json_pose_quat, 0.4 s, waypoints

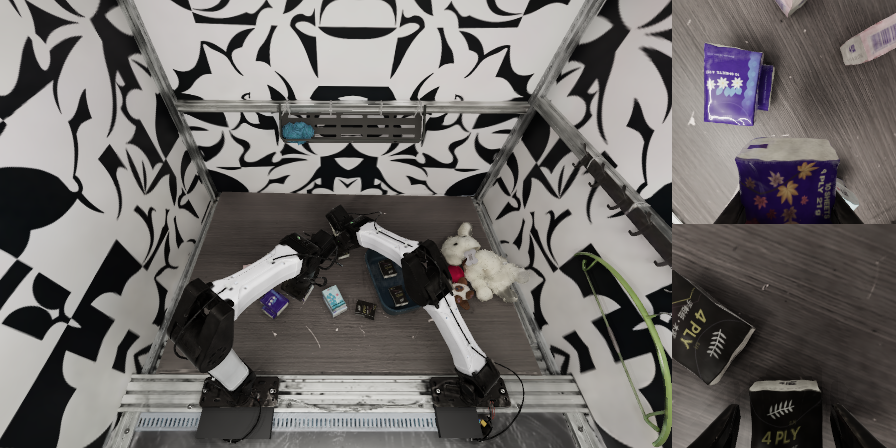R 467 38 27, 39 16 -91, 39 -92 0, 60. L 253 163 126, 16 18 -97, 88 -48 6, 41. Camera -124 64 897, 62 -1 -78, 0 -100 1
{"right": {"position": [0.467, 0.038, 0.027], "rotation": [0.043, -0.958, -0.192, -0.211], "gripper": 0.060}, "left": {"position": [0.253, 0.163, 0.126], "rotation": [0.035, -0.852, -0.509, -0.117], "gripper": 0.041}}

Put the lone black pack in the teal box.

{"right": {"position": [0.465, 0.037, 0.010], "rotation": [0.036, -0.960, -0.194, -0.198], "gripper": 0.041}, "left": {"position": [0.217, 0.208, 0.122], "rotation": [0.054, -0.885, -0.447, -0.119], "gripper": 0.035}}
